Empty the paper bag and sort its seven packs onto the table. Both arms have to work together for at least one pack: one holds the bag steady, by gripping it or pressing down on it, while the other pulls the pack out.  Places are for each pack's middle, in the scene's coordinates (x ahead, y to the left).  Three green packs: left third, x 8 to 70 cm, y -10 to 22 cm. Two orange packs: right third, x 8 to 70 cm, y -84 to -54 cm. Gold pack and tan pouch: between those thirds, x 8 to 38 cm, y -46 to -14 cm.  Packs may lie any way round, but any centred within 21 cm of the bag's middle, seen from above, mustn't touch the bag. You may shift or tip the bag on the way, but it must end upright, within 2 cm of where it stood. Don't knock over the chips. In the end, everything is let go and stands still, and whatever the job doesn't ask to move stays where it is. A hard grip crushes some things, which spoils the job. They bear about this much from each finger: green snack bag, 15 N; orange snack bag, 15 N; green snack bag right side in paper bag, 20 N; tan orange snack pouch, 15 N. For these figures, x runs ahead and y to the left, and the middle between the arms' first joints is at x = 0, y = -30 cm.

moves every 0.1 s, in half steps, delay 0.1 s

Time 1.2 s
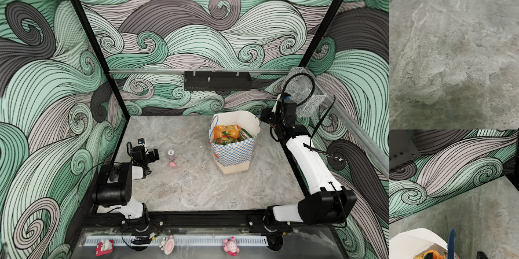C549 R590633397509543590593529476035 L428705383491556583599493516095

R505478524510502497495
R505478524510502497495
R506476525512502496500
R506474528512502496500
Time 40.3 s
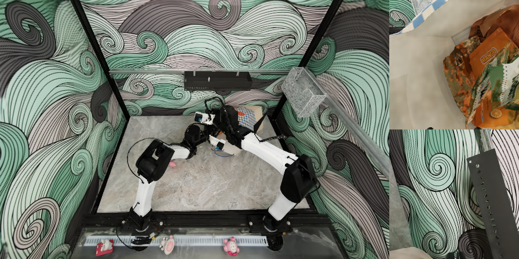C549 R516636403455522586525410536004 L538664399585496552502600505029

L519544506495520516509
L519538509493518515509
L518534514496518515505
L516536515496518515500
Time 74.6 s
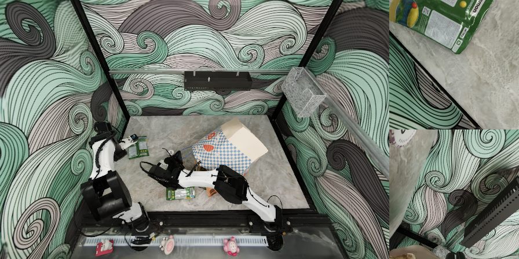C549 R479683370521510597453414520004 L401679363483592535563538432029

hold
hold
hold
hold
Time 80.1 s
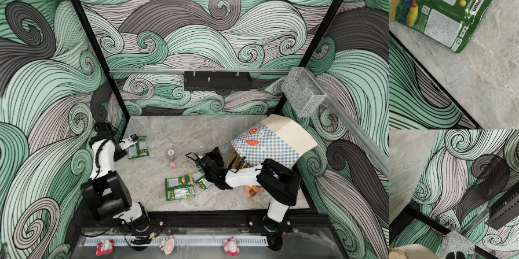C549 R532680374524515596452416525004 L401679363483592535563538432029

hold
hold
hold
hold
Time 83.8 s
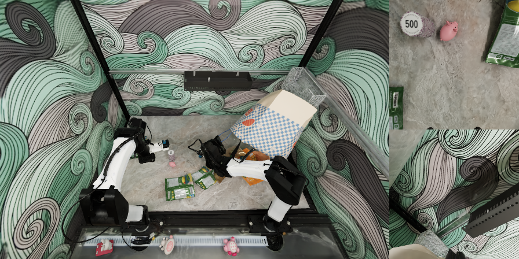C549 R532668385524517596435430529004 L448672352519596518532512406029

R490478500501492512497 L505510486489500498500
R493484500503494510497 L503510490492500499500
R493494500502496506497 L502508493493500500500
R496502501 L500504497
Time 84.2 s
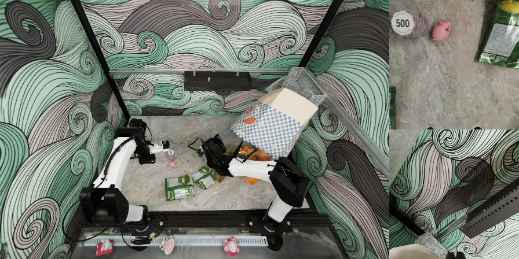C549 R531665385521517596437427527004 L448673351520597515532508406029

hold
hold
hold
hold
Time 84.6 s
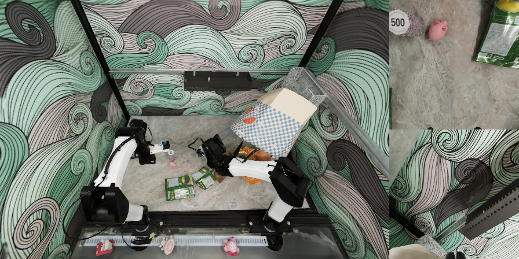C549 R531665385519518597437427526004 L448673350520597513532506405029

hold
hold
hold
R502504499
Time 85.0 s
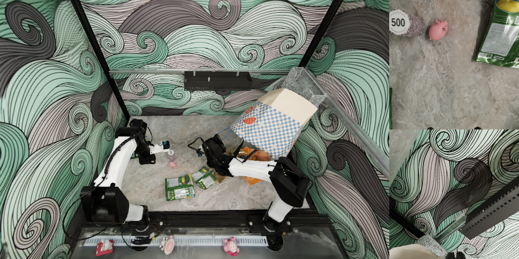C549 R531664385519517597438426525004 L448673350520597513532506405029

R502506499
R502506499
R502506499
R502506499 L518504497511510495500
R502506499 L535508494521522487500
R502506499 L550510491530530483500
R502506499 L556508489535536480500
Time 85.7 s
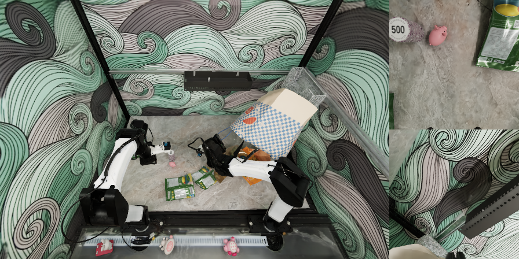C549 R531664385519517597438425525004 L451674350523596516528509404029

R502506499 L559506496538538477500
R502506499 L560508501540540476500
R502506499 L561508502540540476500
R502506499 L564506503541542475500
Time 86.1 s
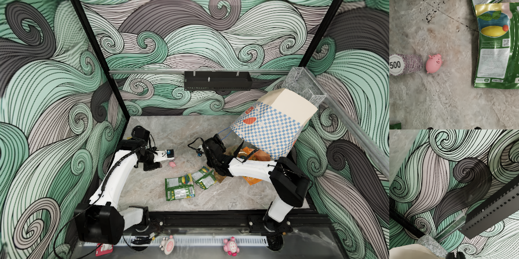C549 R531664385519517597438426525004 L459676347535590525513521403029

R502504499 L564502503543542474500
R502504499 L566502502543542474500
L566500502543542474500
L566498502543542474500
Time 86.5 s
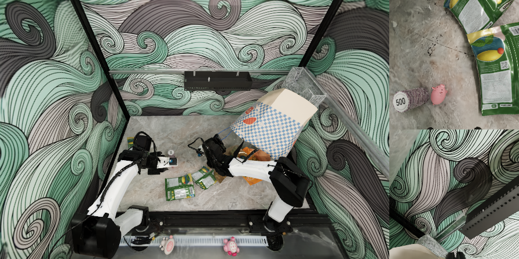C549 R531665385519517597438426525004 L467678345550581530499535407029

L566496502544542473500
L566496502544542473500
L566494499547542473500
L566492499547540473500
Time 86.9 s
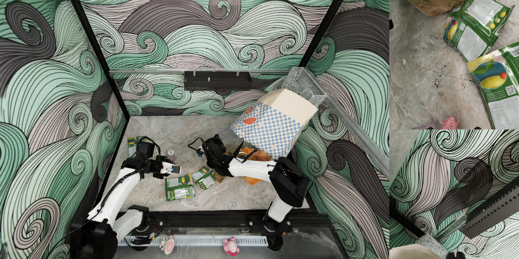C549 R531665385520517597438426526004 L475681343564570531486550415029

L565490497549540472500
L563488498548540470500
L563486498548540470500
L564486496548542470500
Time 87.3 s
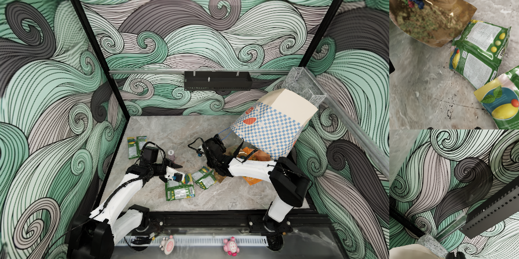C549 R531665385520517597438426526004 L484683342577558529478565428029

L565488494548542470500
L561488492548542470500
L560486491549540469500
L560484491550540471500
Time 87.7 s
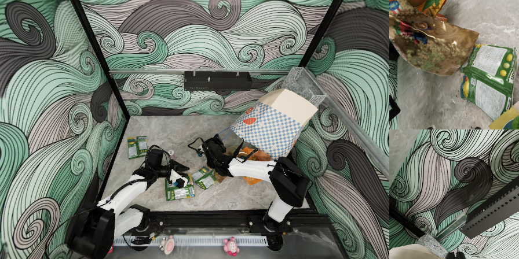C549 R531665385520517597438426526004 L493685341587544521474578443029

L561482488550540471500
L558480488551540468500
L539478489541530475500
L533478488540528476500
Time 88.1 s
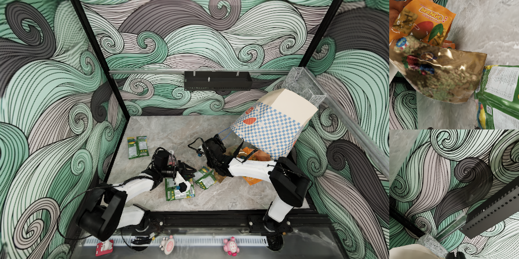C549 R531665385520517597438426526004 L502686339594532510474588461029

L531476485540526476500
L533486484533526478500
L521488485527520483500
L517486485525516484500
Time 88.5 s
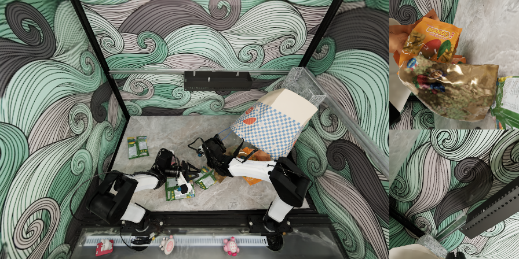C549 R531665385520517597438426526004 L507686339597523503478594475029

L514486485524516485500
L515492484522516486500
L515494484521516487500
L517490485522516486500
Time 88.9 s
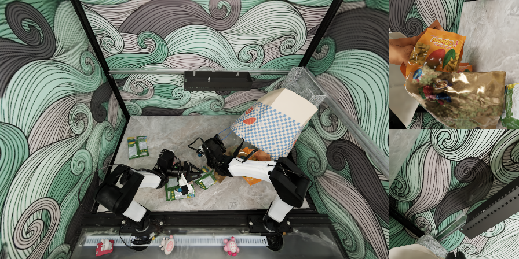C549 R531665385520517597438426526004 L510686338598519498481597483029

L513488488521514487500
L510486493519510489500
L505482496516506491500
L503482498514504492500
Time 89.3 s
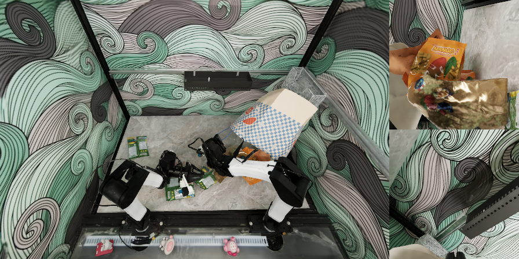C549 R531665385520517597438426526004 L512686337598516493483598488029

L502486496511504495500
L502486496510504493500
L500490497506504495500
L500492497505502496500
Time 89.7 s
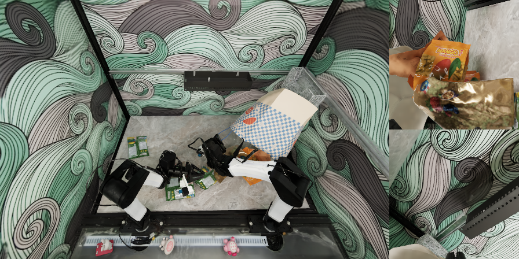C549 R531665385520517597438426526004 L512685337599514493485599492029

hold
hold
hold
L499504498
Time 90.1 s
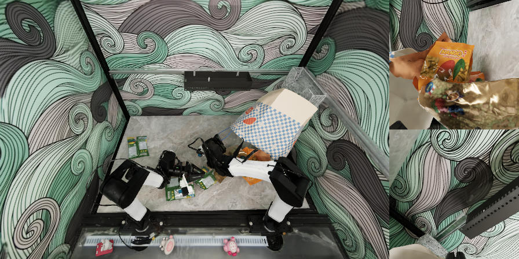C549 R531665385520517597438426526004 L512684336599513492487599494029

L499504498
L499504498
L499504498
L499504498
L499504498
L499504498
L499504498
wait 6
L490502500492494513500
L480504500484490526500
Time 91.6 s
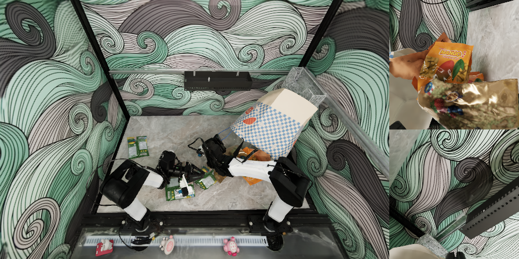C549 R531665385520517597438426526004 L512685336599513492486599493029

L470504500480486537500
L466506505479484543500
L464518504474482549500
L457530502469480552500
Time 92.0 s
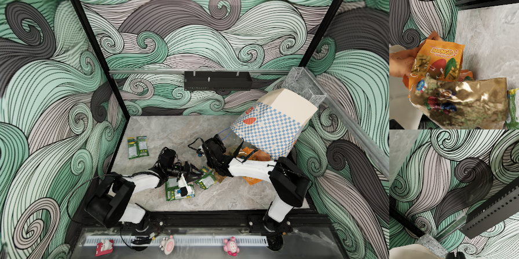C549 R531665385520517597438426526004 L509682335596526494474596487029

R502512496501498504497 L453530497467480554500
R505522489503496508497 L452524495470480554500
R507530485505494511497 L451518494472482553500
R504522485511492519497 L451514494473482552500
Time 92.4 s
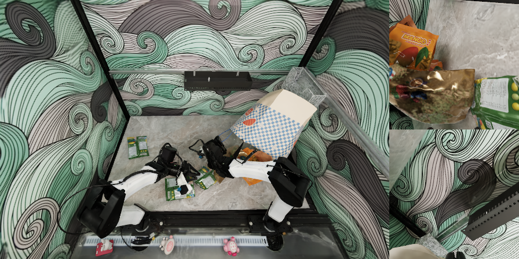C549 R533669383520518596435429527004 L504685335588547497454584471029

R499512486514490527497 L449512491473482552500
R494506485515488531497 L449510491473482552500
R493500483516486533497 L450510489473482552500
R493496483516486533497 L450510489472482550500
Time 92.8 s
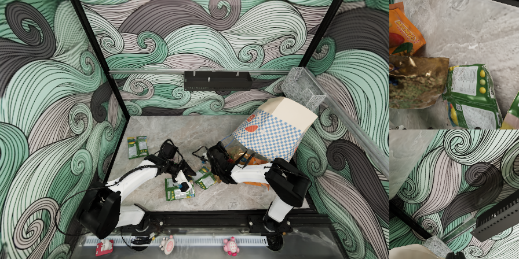C549 R536676380518517597436427525004 L499686335575566498440568458029

R495494479516486533497 L452514485471482551500
R496490478518486534497 L452514485469482552500
R489480485518488531497 L454512484471482551500
R486470495516490528497 L455510486471482551500
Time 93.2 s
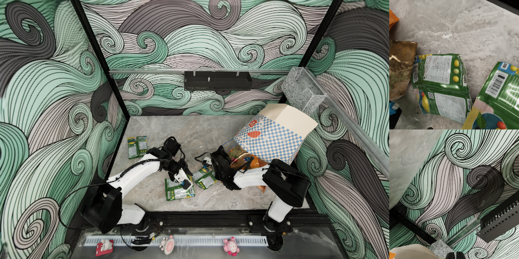C549 R538681377513516598439424521004 L494688335559580494430547446029

R481462501514492527497 L455510483471482551500
R483468500511492522497 L457508485471482551500
R486472501510492520497 L445522483474484549500
R486474501509494519497 L437532482476484542500
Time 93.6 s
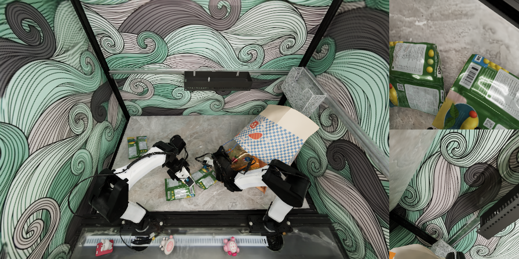C549 R538680376512513598442421518004 L490690334541590486427523436029

R487476499507494517497 L443530482482488533500
R490480500505496514497 L454532484486492525500
R493484500504498509497 L461536484488494521500
R494492499502498506497 L467538485489496518500
